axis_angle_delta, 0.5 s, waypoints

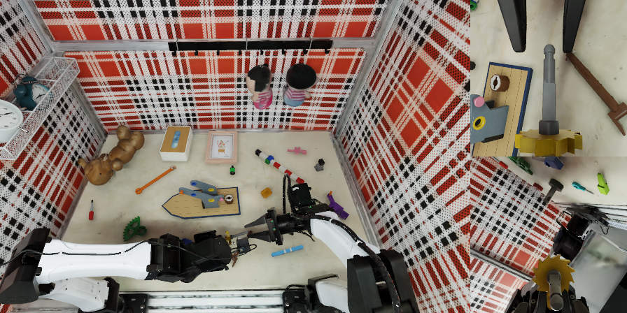R 176 -109 154, -6 95 -32, -81 -23 -54, 28. L 144 -27 159, 60 -39 -70, -80 -24 -55, 14. Camera -133 -64 879, 64 0 -77, -1 -100 -1

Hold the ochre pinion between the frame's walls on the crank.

right position: -0.5 -2.8 1.8; rotation: -0.94 0.02 -0.33 6.0; gripper: 3.0
left position: 0.0 0.0 0.0; gripper: 0.0
